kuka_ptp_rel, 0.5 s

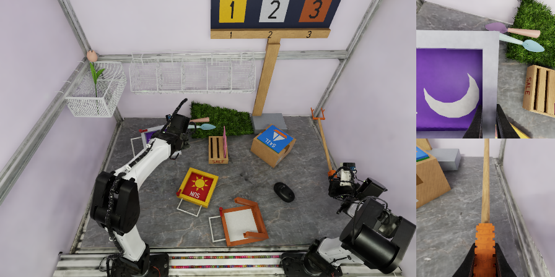R joints -44 80 24 19 -34 -24, 302 -474 85, 86 -8 -50, -8 -100 2, 21. L joints -25 98 81 -36 -19 -30, 440 193 173, 62 10 -78, 23 -97 6, 16. Camera -117 64 877, 63 -1 -77, -1 -100 0

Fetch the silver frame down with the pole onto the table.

R: PTP_REL {A1 7.18, A2 10.92, A3 9.32, A4 -4.41, A5 9.00, A6 1.18}
R: GRIP(0.0)
L: PTP_REL {A1 2.16, A2 5.01, A3 6.16, A4 -8.26, A5 1.05, A6 -14.68}
L: GRIP(0.0)
